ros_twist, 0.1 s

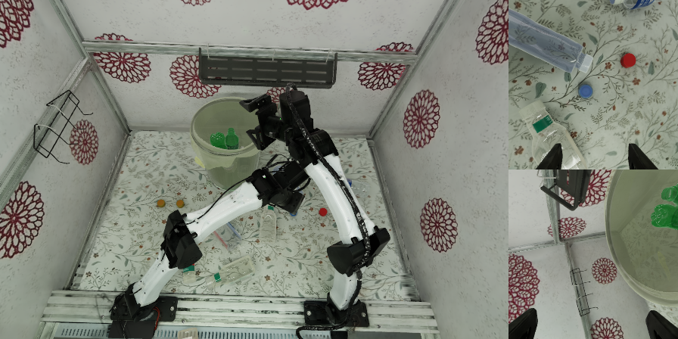R 444 -8 416, 62 70 -35, -29 -21 -93, 90. L 314 -155 167, 29 -38 -88, -55 -82 18, 53. Camera -92 -26 956, 56 0 -83, 2 -100 2

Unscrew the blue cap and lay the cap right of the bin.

finished: true
